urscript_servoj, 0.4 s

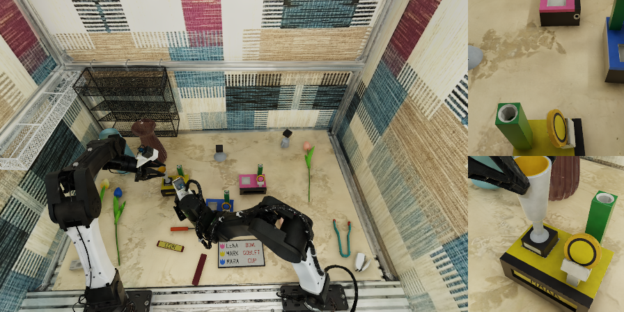R joints 61 115 62 31 25 9, 326 129 117, 77 53 -36, 56 -83 -1, 31. L joints 7 121 96 -66 61 97, 420 209 144, 9 -87 -49, -99 -6 -8, 35. Camera -116 -60 887, 62 -1 -78, -3 -100 -1
servoj([1.0705, 2.0028, 1.0809, 0.5450, 0.4334, 0.1643]) # right
rq_move(168) # right
servoj([0.1267, 2.1172, 1.6831, -1.1476, 1.0688, 1.6989]) # left
rq_move(158) # left

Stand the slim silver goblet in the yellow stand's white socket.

rq_move(167) # right
servoj([0.1302, 2.1128, 1.6753, -1.1563, 1.0824, 1.7056]) # left
rq_move(255) # left
